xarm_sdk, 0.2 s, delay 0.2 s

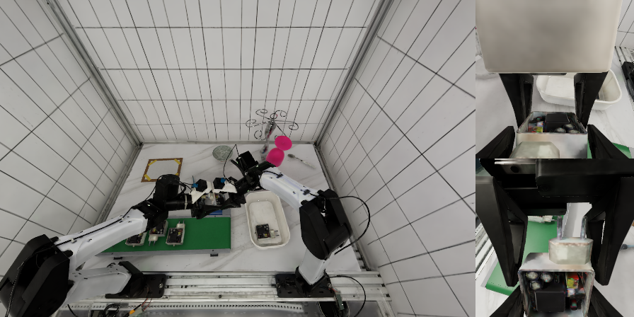R 265 2 165, -22 78 -59, 97 25 -2, 59. L 260 27 181, 25 -89 -38, -96 -27 1, 71. Camera -54 -65 800, 65 0 -76, 0 -100 0
right.set_servo_cartesian([265.4, 2.2, 165.2, -177.8, -54.0, 102.8])
right.set_gripper_position(534)
left.set_servo_cartesian([259.7, 26.5, 180.9, 178.7, -67.9, -73.2])
left.set_gripper_position(644)

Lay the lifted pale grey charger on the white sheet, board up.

right.set_servo_cartesian([265.6, 2.3, 165.6, -178.0, -53.9, 103.0])
right.set_gripper_position(409)
left.set_servo_cartesian([259.6, 26.4, 178.9, 178.5, -67.6, -72.7])
left.set_gripper_position(612)
